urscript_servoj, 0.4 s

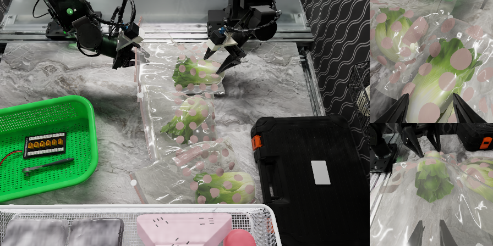R joints 36 84 37 4 -44 -30, 209 -5 117, 1 87 -49, 100 -4 -4, 23. L joints 5 53 21 -29 43 48, 209 210 91, 42 -64 -64, -82 -57 3, 63. Camera 677 113 716, -38 0 -92, 1 100 0
servoj([0.6345, 1.4705, 0.6401, 0.0736, -0.7677, -0.5290]) # right
rq_move(193) # right
servoj([0.0829, 0.9172, 0.3704, -0.5033, 0.7540, 0.8438]) # left
rq_move(83) # left

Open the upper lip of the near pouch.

servoj([0.7874, 1.4642, 0.9039, -0.0807, -0.6381, -0.3745]) # right
rq_move(194) # right
servoj([0.0823, 0.9190, 0.3621, -0.5446, 0.7102, 0.8479]) # left
